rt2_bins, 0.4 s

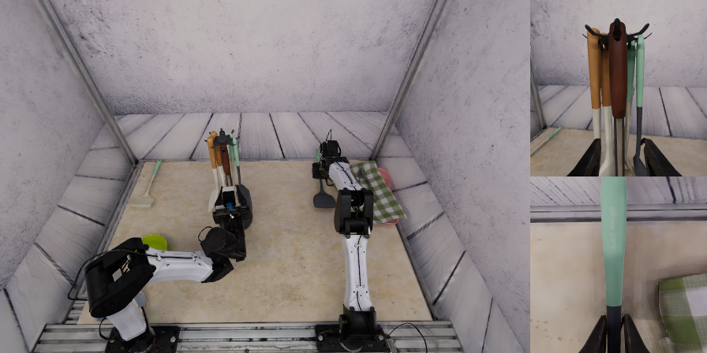R 638 -308 36, 58 1 -81, 0 -100 -1, 11. L 332 47 294, 97 14 21, 14 -99 -1, 37. Camera -148 -54 891, 67 0 -74, -1 -100 0

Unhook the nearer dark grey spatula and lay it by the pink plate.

0 127 128 127 128 129 127 238 128 128 128 128 128 128 145
